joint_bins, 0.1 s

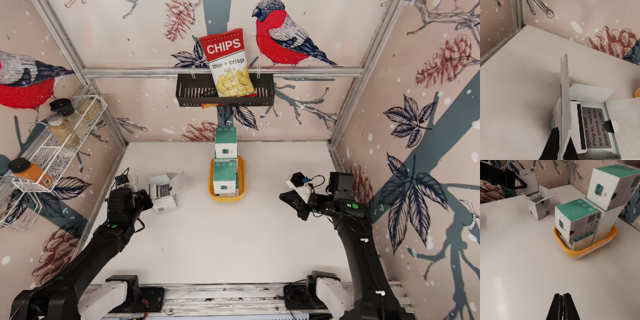R joints -8 57 50 -45 -57 -48, 250 -198 245, 45 78 -43, 87 -50 0, 0. L joints 0 59 25 5 -6 -19, 334 318 148, 87 11 -49, 24 -94 23, 2. Camera -117 -47 874, 64 -1 -76, -2 -100 0

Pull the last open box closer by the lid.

128 128 128 128 128 128 0 129 128 128 128 129 128 0
